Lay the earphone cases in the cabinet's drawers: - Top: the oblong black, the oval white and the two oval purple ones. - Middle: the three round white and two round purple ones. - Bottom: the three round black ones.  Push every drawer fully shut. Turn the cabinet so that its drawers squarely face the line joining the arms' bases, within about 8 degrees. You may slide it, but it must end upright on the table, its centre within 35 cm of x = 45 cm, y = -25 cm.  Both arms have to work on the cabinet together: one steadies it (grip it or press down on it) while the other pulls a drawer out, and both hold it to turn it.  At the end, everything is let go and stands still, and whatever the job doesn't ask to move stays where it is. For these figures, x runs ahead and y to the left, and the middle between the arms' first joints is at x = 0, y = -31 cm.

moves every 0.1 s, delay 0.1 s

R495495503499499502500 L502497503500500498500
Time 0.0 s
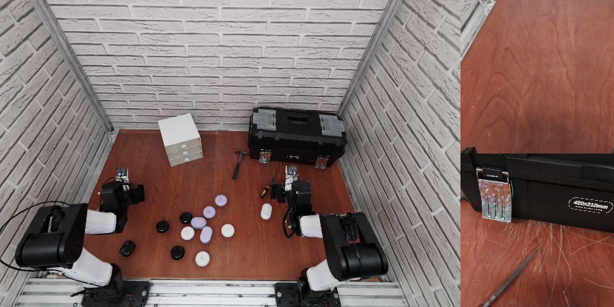C552 R561699370499545589600495504088 L400707367477550584597517517088

R489490506498498504500 L504494505501499495500
R480480512497497507493 L507487510502499491500
R471467518498496510493 L510478516504498487500
R468462518498495512493 L512473519505498486500
R467466516496495513490 L515472519505498483493
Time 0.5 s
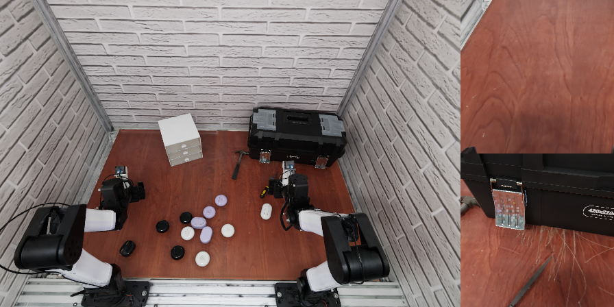C552 R554693375493547588600502507081 L402704370479551584598508520088

R467472513494495513492 L516475517504498482493
R467475512493495513500 L516477516503499482495
R464479514493495513500 L518473519503498479495
R461485516492495514500 L519469521504498477495
R469495512493496511500 L516473517504499481500
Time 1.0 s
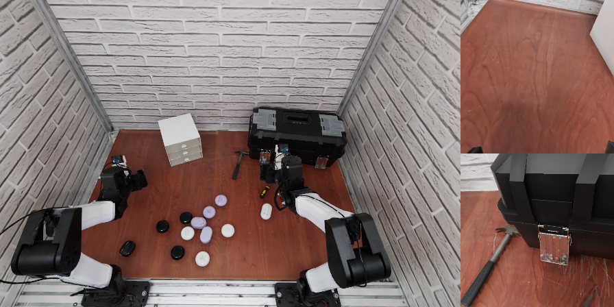C552 R542682382480549585598517513073 L407696377488551585596486523077

R468500512492496510500 L517472516504498480495
R466501514493496511500 L519472518503498478500
R459496520494495512500 L523468524504498475495
R456494522495495513500 L525468528505498473500
R456494522495495514500 L527481529504498472500
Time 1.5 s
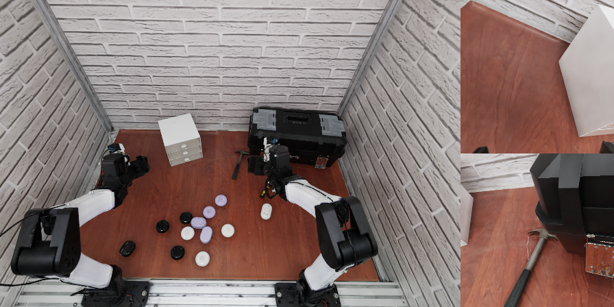C552 R529684389469553579594530517073 L413684386498547588589461523071

R456494522495495514500 L529494531502498472500
R456495521494495514500 L530500532502498472500
R455494521494494514500 L530495535504497472500
R455494521494494514500 L528487536507496473500
R455494520494494514500 L527482537509496474500
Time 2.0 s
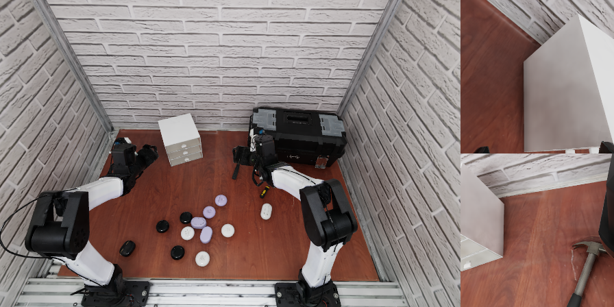C552 R513683398456552573587545520073 L424687396510548587571435528071

R455496519494494514500 L521482531509497479500
R454496519494494513500 L516484524508498483500
R454496519494494513500 L509485516506499489500
R454495519493494513500 L506485511506499493500
R455496518493494513500 L505486509505500496500
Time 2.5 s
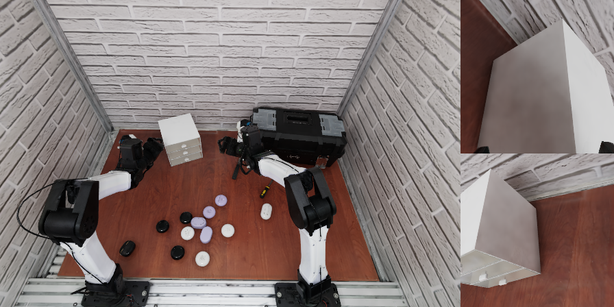C552 R497682407444548567577560522073 L429686403514542590557422527071

R455497518493494513500 L504488508505501498500
R456498517493494513500 L504489507504501499500
R460499514493494512500 L504490507504501499500
R467499510494495509500 L503491506503501499500
R472499507495495508500 L503495504
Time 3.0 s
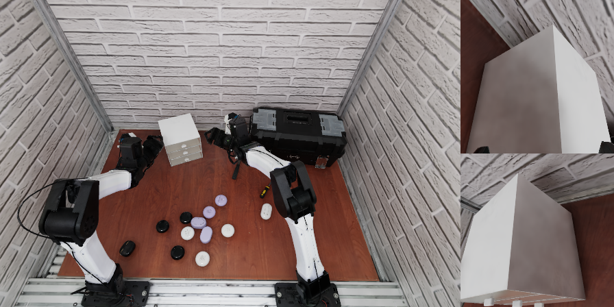C552 R483682415433543561566572522073 L430683405515539591556421525071

R476499506496496507500 L501499502
R478499505496496506500
R480500504496497505500
R482500503497497504500
R485500502498497503500
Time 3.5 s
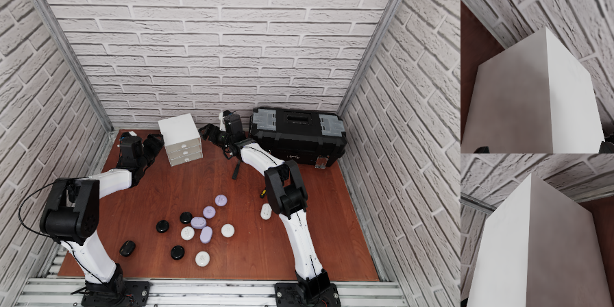C552 R478681418429540558561576522073 L430683405516538591555420524071

R486501502498497503500
R486501502498498503500
R485501502498498503500
R486501501498498502500
R488501500499498502500
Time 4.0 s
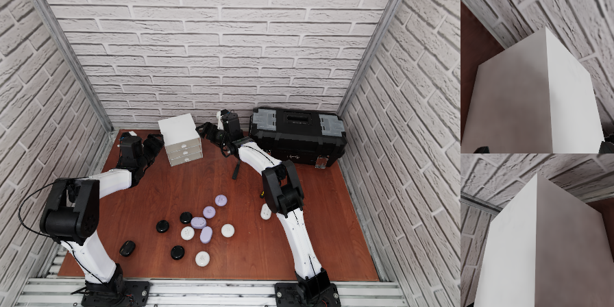C552 R474681420427539556558579521073 L430683405516538591555420524071

R491501499
R493501499
R493502499
R493501499
R494501499
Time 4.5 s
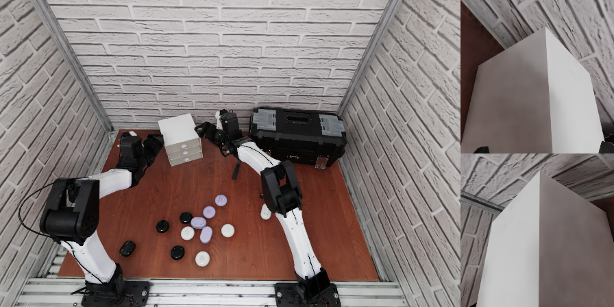C552 R474681420426539555557579521073 L430683405516538591555420524071

R495499499
R498498500
R500497501
hold
hold
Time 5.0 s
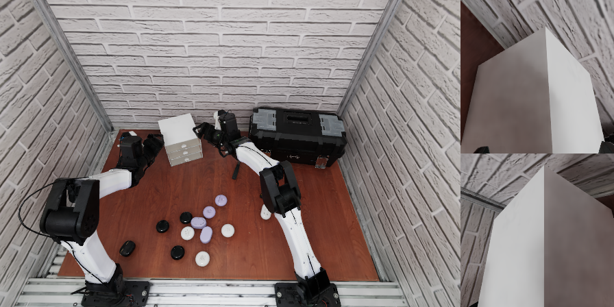C552 R472681420425538554556580521073 L430683405516538591555420524071

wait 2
R500503502 L501502502
R499504504 L503504504
R495509506499501499500 L506508510
R493513508 L509512514
R494511505 L508509512
R493513502498501499494 L509506511
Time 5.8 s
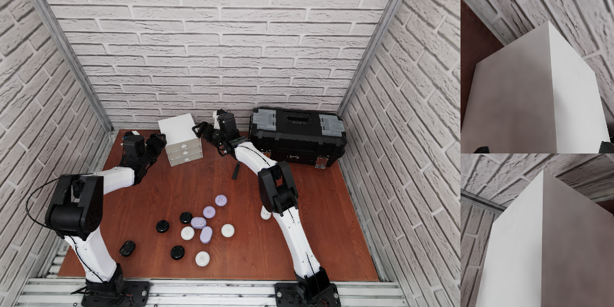C552 R470683422425537555556580522073 L433687409517540590556421525071

R491511500498501499494 L508501510502500500500
R490509500 L508500512
R493507500 L505500508
R494507499 L504500506502499500493
R495505499 L504500505502498500493
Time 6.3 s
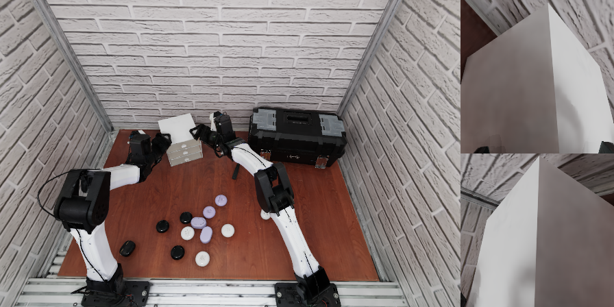C552 R467686422424538553556580522067 L436689411519541589556421524068

R495505499 L506499506502498500500
R494505498 L506499506502498500500
R494505499499502499495 L506500506
R493506498499501499495 L506500505
R493505497499500499489 L506499504502499499493
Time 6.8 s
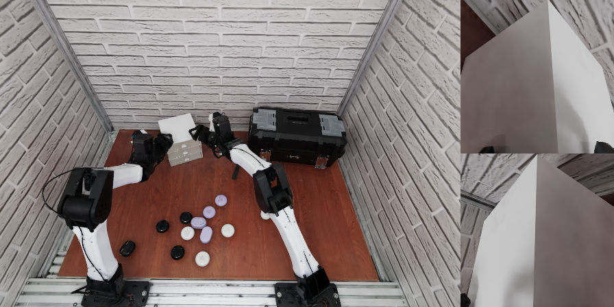C552 R466687423426538555557580520063 L437690413516541590557422525065

R493504496499500499491 L506498502502500499493
R492502495499499499495 L507498502502501498492
R491500493 L508499501502502498495
R491500493 L508499501
R491501492 L509500500
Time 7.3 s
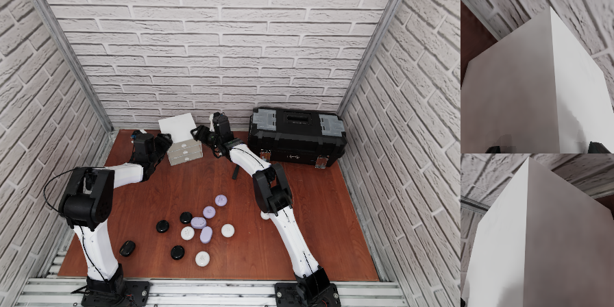C552 R467688424428540557558579519055 L436689414515540591556421525057

R491501492 L508500500
R491500492 L508500499
R491501493 L508500499
R491500492 L507500499
R491500493 L507500499
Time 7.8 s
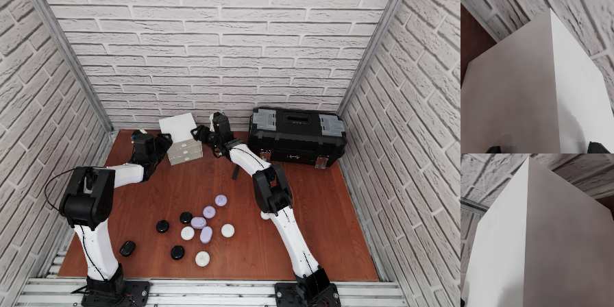C552 R467688424428540557559579519055 L436689414515539591556421525056

R491501493 L507500499
R492501493 L507500499
R492501493500497501500 L507500499
R492500493500497501500 L506500499
R492500493500497501500 L506500499
R493500494500497501500 L506500499
R493501494 L506500499
R493501494 L506500499
R493501494 L506500499
R493500494 L506500499
R493501494 L506500499
R493501494 L506500499
R493500494 L506500499
R494501493 L507500499
R495501492500499501500 L508500499500503499500
R498501490500501501500 L511500498500505500500
R502501488499503501500 L514500498499507500500
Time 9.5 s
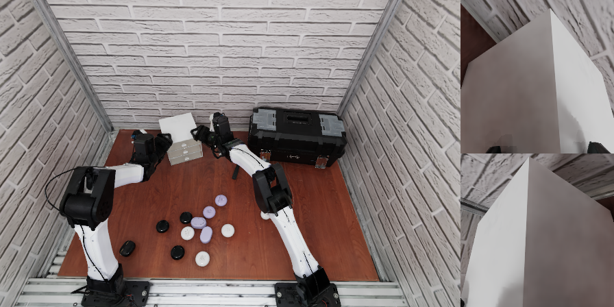C552 R467688424428538558558579520055 L436689414514538591556421525056

R506501486497505500500 L518500498499510500500
R510501485496507500500 L522500497499513499500
R514500485496509500500 L526500497499516499500
R517500485496510501500 L529500497499518499500
R518500486496512501500 L532500497499520499500
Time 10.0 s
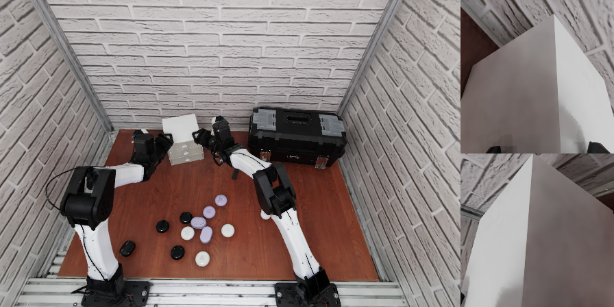C552 R470688419434538564560578515055 L438689415519538590557421521056

R519500487497512501500 L533500496499521499500
R520500488497513501500 L534500495499521499500
R520500488497513501500 L535500493498522499500
R520500489497513501500 L535500493498522499500
R520500491498512501500 L535500492498522499500
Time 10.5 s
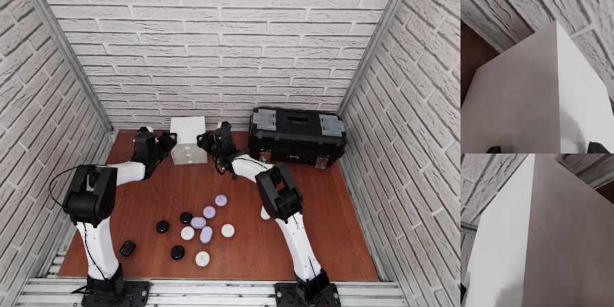C552 R476688415443539573561579506055 L444689416530537588560421513056

R519500493498511501500 L533500491497520499500
R518500494498510501500 L533500490497520499500
R516500496498508501500 L530500489497518499500
R514500497498507501500 L528500489497516498500
R512500498498505501500 L525500489497514498500
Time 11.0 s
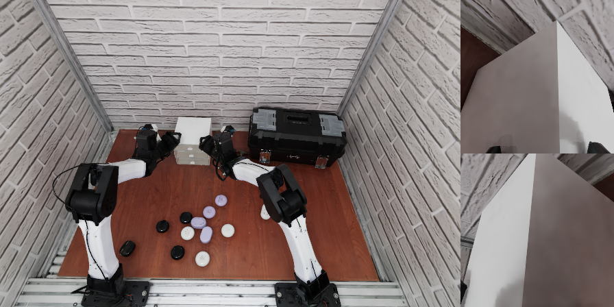C552 R479688412450539577562579501055 L447689417538538584562422507056

R511500499498504501500 L524501489497513498500
R510500500498504501500 L524500489497513498500
R510500500498503501500 L523500489497513498500
R511499500498503501500 L522500488497513498500
R512498500498503501500 L521499488497513498500
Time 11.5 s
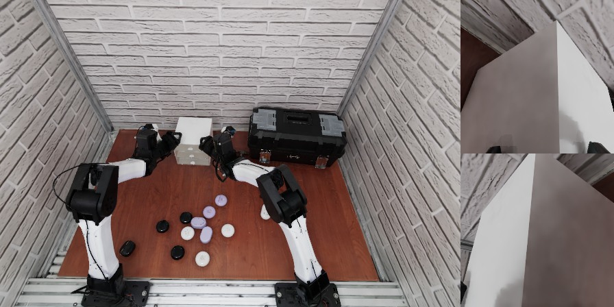C552 R479688412451539578562579500055 L447689417539538584562422507056

R515497500498503501513 L517497488497513498512
R518495500498503501513 L514496488497512498512
R525492501498503501514 L506493488497511498514
R531489503498503500507 L498493489496509499507
R531490504498504500500 L495494489496507499500
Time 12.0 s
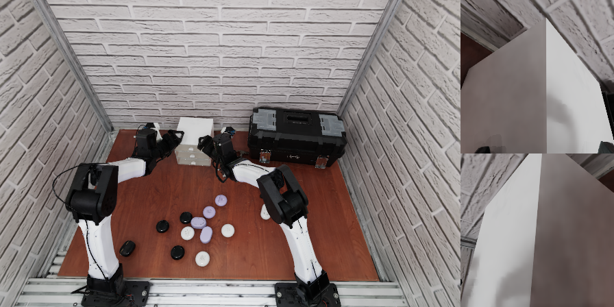C552 R479688410449539577561579500072 L450688416545536582561421502072

R535488508499505500500 L490493491496504500500
R538485511500506500500 L486491492496502501500
R540483513501507500500 L483490493497501502500
R542482515501508500500 L481488494497500502500
R543480516502509500500 L478487495498499503500
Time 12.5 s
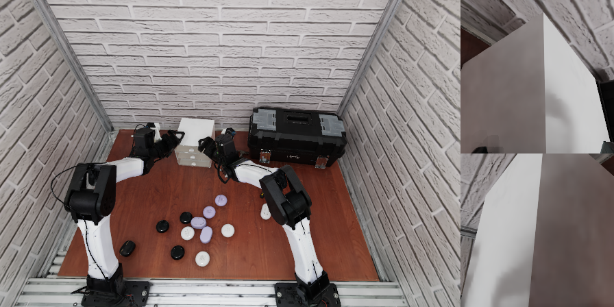C552 R479688407445542573561579500074 L450688414552536577558419499074

R545479518503510500500 L476485497498498503500
R548477519504511500500 L473484498499496503500
R547476521504512499500 L473483499500495503500
R547476523505513499500 L473483500500494504500
R547476525505514499500 L473484501501494504500
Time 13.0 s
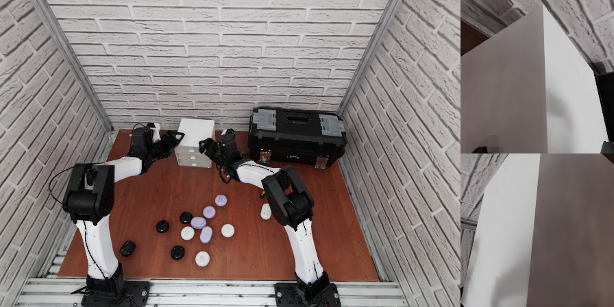C552 R480688405443543570560580501074 L451688413555538575557418499074

R547476526505514499500 L473483502501493504500
R547476526505514499500 L473483502501493504500
R547476526506514499500 L473483502501493504500
R542478523506513499500 L476485503502493504500
R534487519504511499500 L479490505502494504500
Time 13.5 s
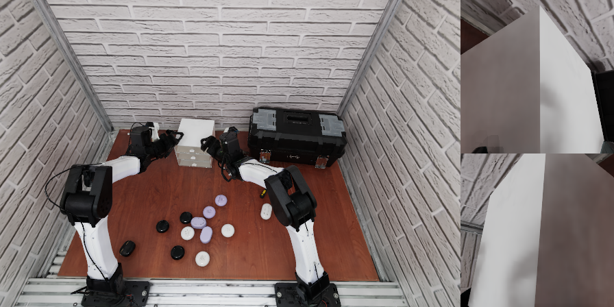C552 R486683408445541573559580500074 L448684412554538575558418499074

R519497511502507498500 L485498505501495503500
R507505505501504498500 L492505503499497503500
R498505500 L497505501
R496505499 L499503501
R495504499
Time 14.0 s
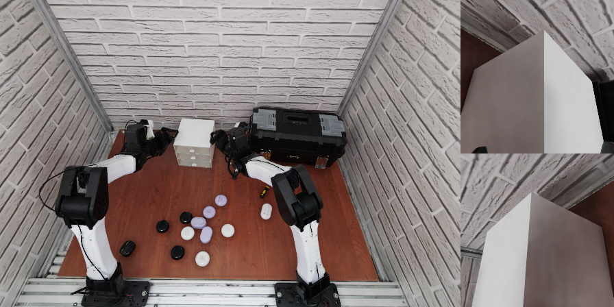C552 R492681411452540578561579497074 L445684413550540577561421501074

R497503499
R499504500
R499504500
R499504500
R499504500
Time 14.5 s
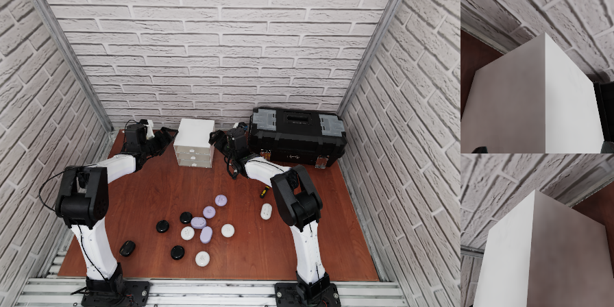C552 R491681411452539578561579498074 L444683413550539577561421501074

R500504500
R500504500
R500504500
R500504500
R500504500
R500503501500498498500 L500501496501500501500
R500502501501497495500 L499502492501500502500
R500497503504495490495 L497502481502499507500
R501492505507493485495 L494502471503499511500
R501486507509491481492 L491497463505499514500
R502483508510489479494 L492491461507499516500
R502483508510489477492 L493493460507499517500
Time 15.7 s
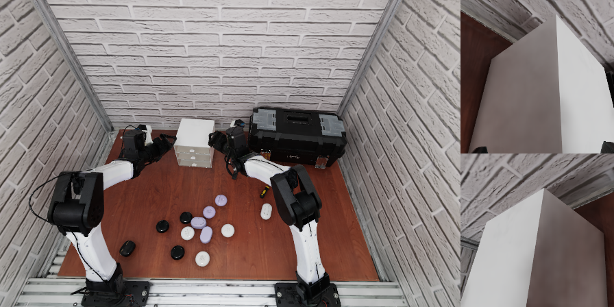C552 R490679412451540577573568510065 L442685403544544578569428501074

R503487506510488476495 L493497461506499518500
R504489506510489475492 L498502468506499520500
R505491506510489474494 L503505474505499521500
R502491507509488475492 L514510484505498523493
R500491508509487476495 L519513490505498525493
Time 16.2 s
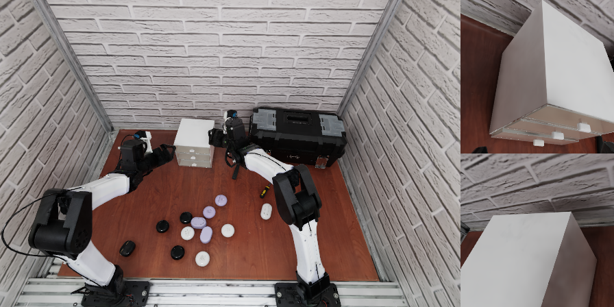C552 R489675414452543576584546528054 L443683392537546581582443495072

R494494510509485478494 L522515495505497526486
R488498511508482479500 L520517499505496527490
R483502511507481481495 L517518502505494526488
R483504509506482484500 L514517505505494524492
R486504505504484487500 L509511506505494520495
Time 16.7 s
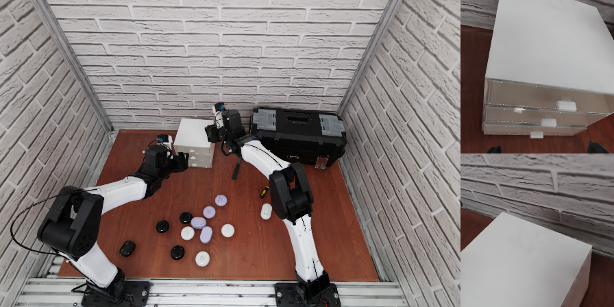C552 R484672419447545572585519549045 L456687390525549583595470490053

R488502504503486489500 L505506507506494516493
R490500503502488491500 L503504507505495514494
R492499502502490492500 L503505505504496512500
R494500501501491493500 L504505504503496510500
R495501501500492494500 L504505503503497509500
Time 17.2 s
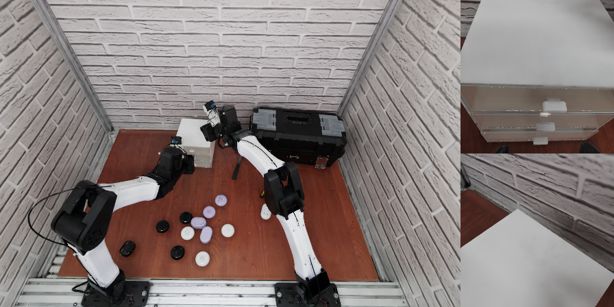C552 R478674422442547566577505564044 L461689391513548587599489491046

R498500501499495496500 L502505503502497507500
R498501500499495496500 L502506503502497506500
R497500500499495496500 L503506503502497507500
R497499501500495497500 L504506502502498506500
R499499500499496498500 L502506501501498504500
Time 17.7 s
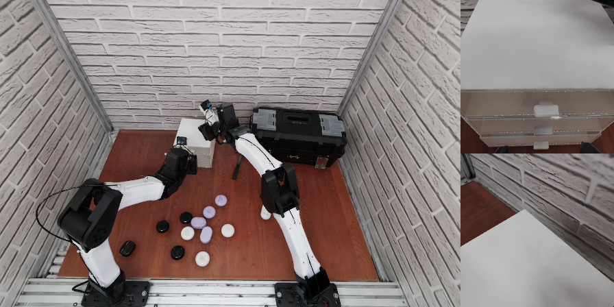C552 R475674423440548564573500569044 L464689392509547588600497491046

R502501498498498498500 L499505501501498503500
R503499498 L497504501
R503498499 L498505501
R503497499 L499505501
R502496499 L499505500
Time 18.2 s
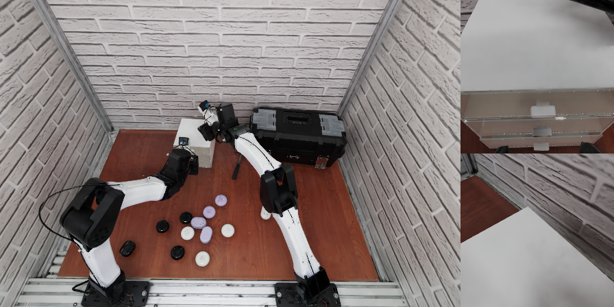C552 R475674422440550562571499570044 L464690392507546588600499492046

R501498499 L500504500
hold
hold
hold
hold
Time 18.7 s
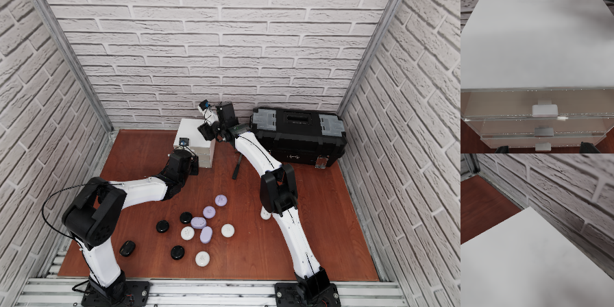C552 R476674422440551561571500570044 L464691392506546589600500493046

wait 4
R500503501 L500501502
R501506501 L501501505
R501514501 L502500511
R502519502 L503498516
R502520501 L502497516
R501511502 L502498512
R500506502503500502500 L499500509
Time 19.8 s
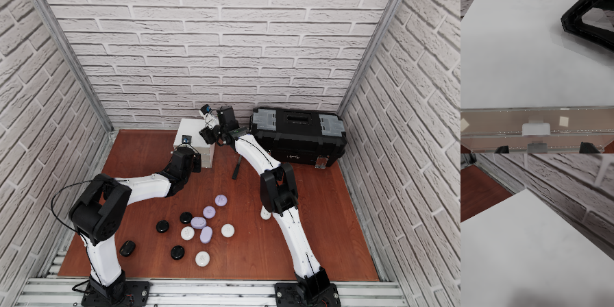C552 R476682422440553560571501570044 L466690397506545589600500493046

R500504501503500502500 L498501508
R500504501502500502500 L497502508
R501504499 L497503507
R501507498 L497503506
R502510498 L497503506
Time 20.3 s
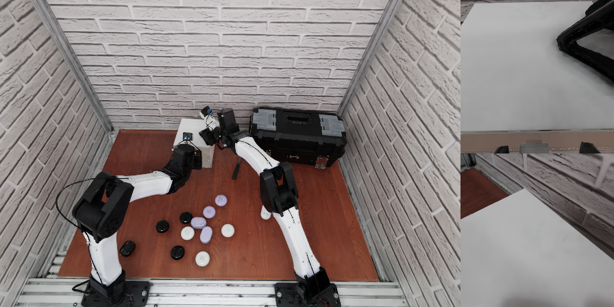C552 R476682423439549562571500571044 L466690399506544589600499493046

R502509497 L498503505
R503509497 L497503503
R503510496 L497503502
R503510496498501498500 L497502502
R503510496498501498500 L497502502
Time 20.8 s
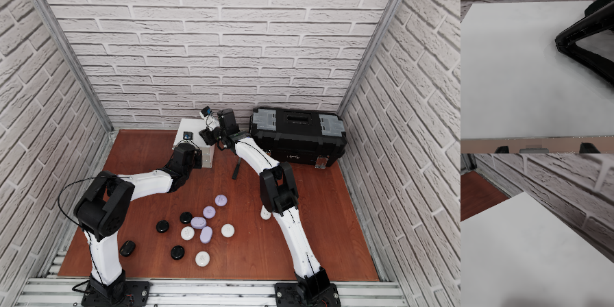C552 R476682424438548562571500571044 L466690400507545589600500493046

R503510496497501498500 L497502502
R503510495496501498500 L497502501
R504510495496501498500 L497502501
R503509495496500498500 L498501501
R503509496496500498500
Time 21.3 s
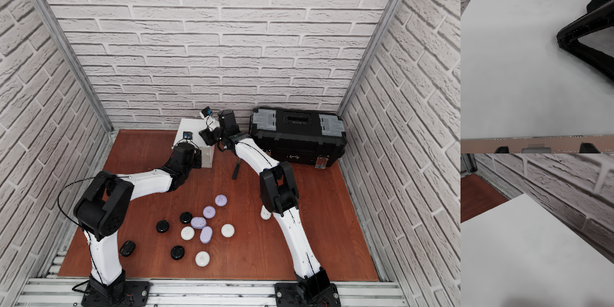C552 R476682423438547563571500571044 L466691400507547588600500492046

R502509496496500498500
R502509497497500498500
R502507497497500498500
R501507498498500498500
R501507498
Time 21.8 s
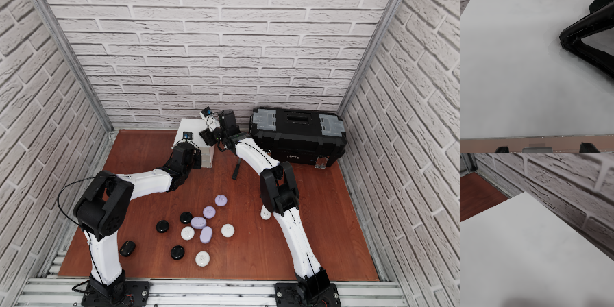C552 R476682423438547562571500571044 L466691400507547588600500492046

R501507499
R501507499
R501507499
R501507499
R501506499
R501506499
R501506499
R501506499
R501506499
R501506499
R502506500 L499499501500500499493
R501506500 L499499501500500499493
R501506499 L499498500500500499486
R500506499 L500498500501500499486
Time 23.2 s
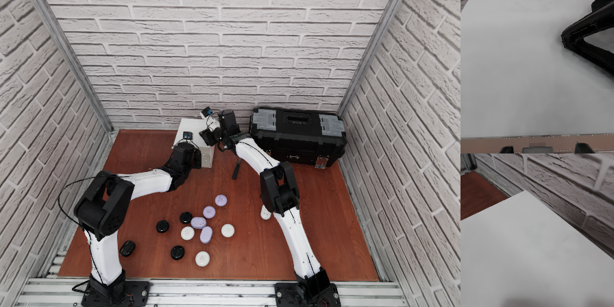C552 R476682423438548562571500571044 L466691400507547588600500492035

R500506499 L500498500501500499486
R500506500 L500498500501499500486
R500506500 L501498496501500500486
R500506499 L502498492500500499489
R500506499 L501498482499500499493
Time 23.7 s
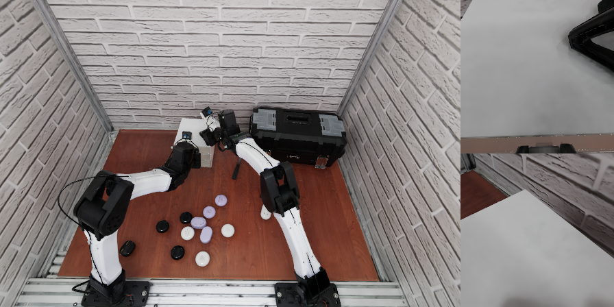C552 R476682423439548563571499570044 L465691401506547588600500493020

R499506499 L501499472498500500493
R499506499 L499499459495500500493
R499506499 L496499451493500500490
R500506500 L496499447490500500490
R500506500 L496499445488500501490
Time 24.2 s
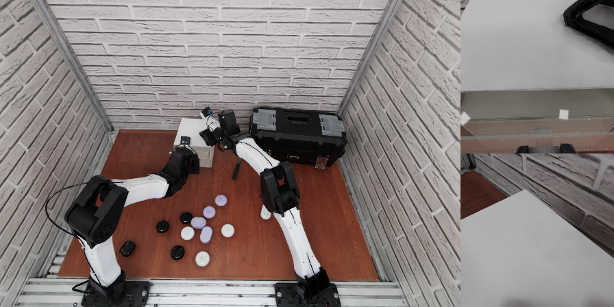C552 R476682423439548563571499570044 L464691392507549587600500493020

R500506499 L496499445488500501490
R499505499 L496500444488499501490
R499505499 L496499447489499500490
R499506499 L496499451489499500490
R500506500 L496499461491500500490
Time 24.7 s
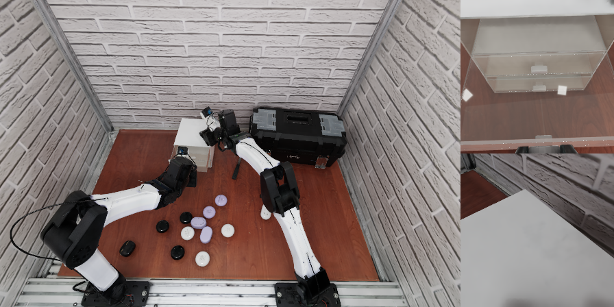C552 R476682423439548563571499570044 L463691374506561579600500493020

R500506500 L497499468493500500490
R500505500 L498499477496500500490
R499506500 L498499482
R499506500 L498499485
R499505500 L498499486
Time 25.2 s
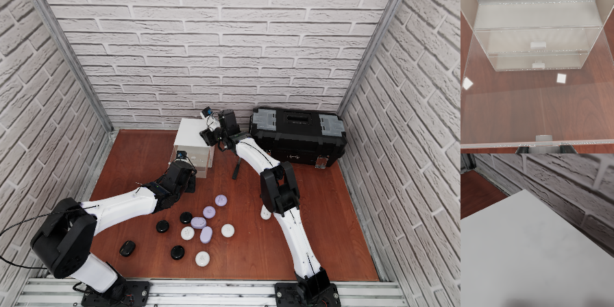C552 R476682423439548563571499570044 L463691369505564577600500493020

R499506500 L498498486
R500505500 L498498487
R500505500 L498499489
R500505500 L499498494
R499505500 L499498498500500500528
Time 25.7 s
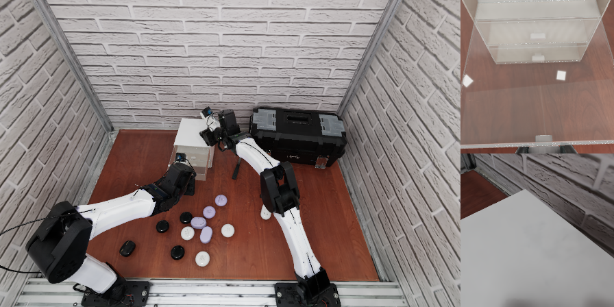C552 R476682423438548562571499570044 L462691366505565575600500493020

R499505500 L500499500500500500528
R499498500 L500500501500500500519
R500491500 L500504501
R500479500 L500504499
R499470501 L500504497
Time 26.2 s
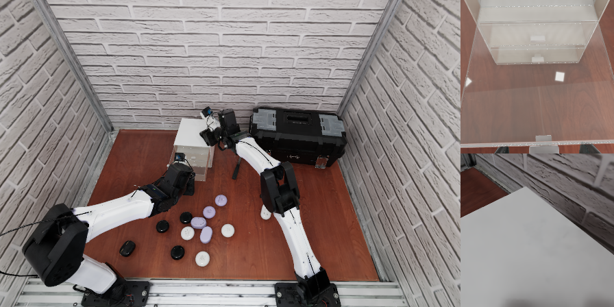C552 R477683422439551561571500570044 L462690366506565576600499493045

R498462503502500502500 L500503496
R496461506505500504500 L499503495
R495454508507500506500 L499499488
R493448509510500508500 L497494480
R492448511511500509500 L497493480
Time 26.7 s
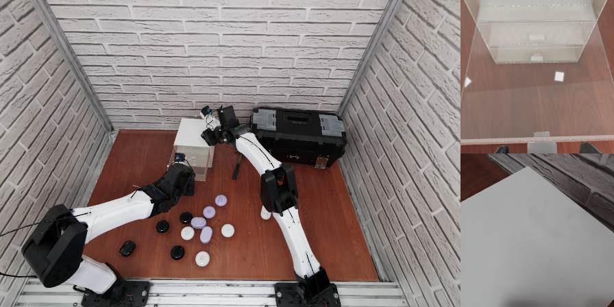C552 R479683419443561555571503570044 L463688363507564576600499493045

R491448512513500509500 L496495484
R491448514514500510500 L495500488498499502500
R491448514515500510500 L495504490497499503500
R490448515516500511500 L496505492498499503500
R490448515516500511500 L497505494498500503500
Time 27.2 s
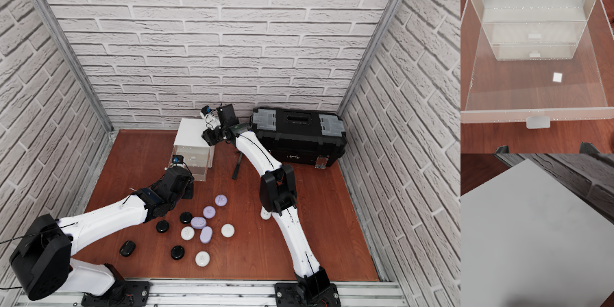C552 R479683419444563554571503570044 L462685360507564577600498493045

R490448515516500511500 L497505496
R491449515516500511500 L497505496
R491451514515500510500 L498504497
R492457512514500509500 L498504497
R493461510512500507500 L498504497
